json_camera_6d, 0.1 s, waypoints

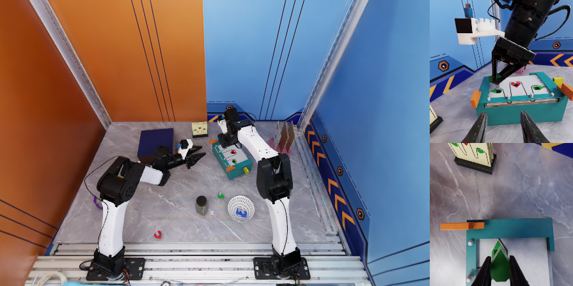R 52 -6 1007, -22 22 95, 90 -33 28, 19. L -65 38 950, 91 -33 26, 42 74 -52, 37. Camera 879, 0 -65 -76
{"right": {"position": [0.052, -0.006, 1.007], "rotation": [-0.371, -0.920, 0.124, 0.903, -0.326, 0.279], "gripper": 0.019}, "left": {"position": [-0.065, 0.038, 0.950], "rotation": [0.025, -0.581, -0.813, 0.424, 0.743, -0.518], "gripper": 0.037}}

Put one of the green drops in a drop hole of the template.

{"right": {"position": [0.050, 0.004, 1.020], "rotation": [-0.386, -0.914, 0.127, 0.895, -0.337, 0.293], "gripper": 0.007}, "left": {"position": [-0.065, 0.038, 0.951], "rotation": [0.025, -0.583, -0.812, 0.427, 0.741, -0.519], "gripper": 0.038}}
